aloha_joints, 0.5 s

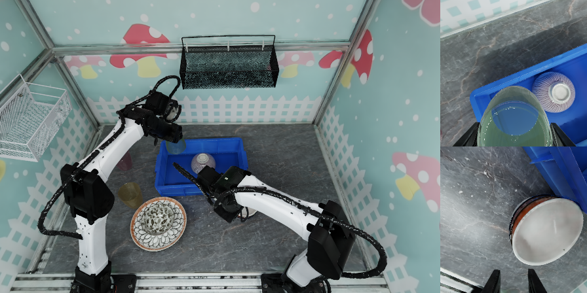R joints 51 89 73 -71 15 0, 208 -116 145, 22 -12 -97, 74 -63 25, 28. L joints -22 119 119 -56 1 1, 491 114 210, 50 -20 -84, -36 -93 0, 62. Camera -127 -69 884, 64 0 -77, -1 -100 0
[-0.378, 2.085, 2.083, -0.983, 0.010, 0.009, 0.67, 0.883, 1.547, 1.278, -1.247, 0.255, 0.003, 0.30]

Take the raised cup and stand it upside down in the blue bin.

[-0.382, 2.067, 1.994, -0.893, 0.000, 0.012, 0.23, 0.873, 1.553, 1.255, -1.211, 0.249, -0.007, 0.30]
